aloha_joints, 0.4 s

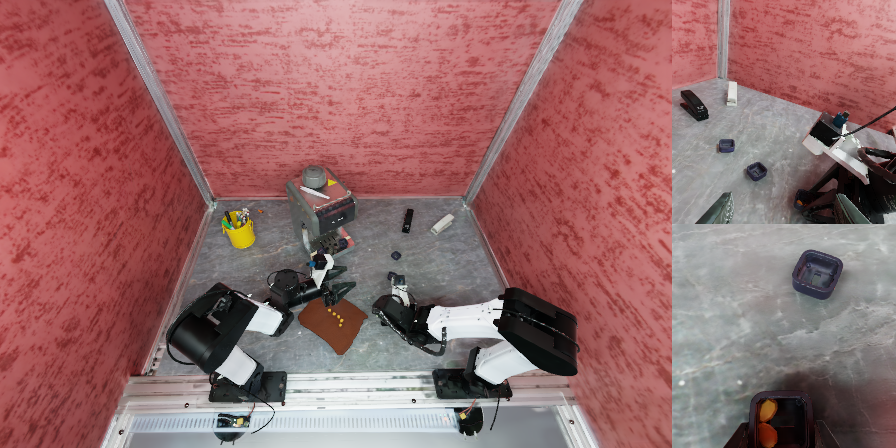R joints 59 87 28 -5 35 49, 227 -115 26, 69 1 -73, 3 -100 2, 30. L joints -31 88 16 70 37 -10, 247 34 173, 37 -93 -3, -91 -37 18, 53. Camera -139 79 870, 64 -2 -77, -2 -100 1
[-0.539, 1.538, 0.283, 1.230, 0.642, -0.175, 0.56, 1.033, 1.511, 0.490, -0.079, 0.614, 0.857, 0.31]

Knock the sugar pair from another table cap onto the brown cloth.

[-0.539, 1.538, 0.283, 1.230, 0.642, -0.175, 0.57, 0.781, 1.233, 0.543, -0.080, 0.128, 0.872, 0.20]
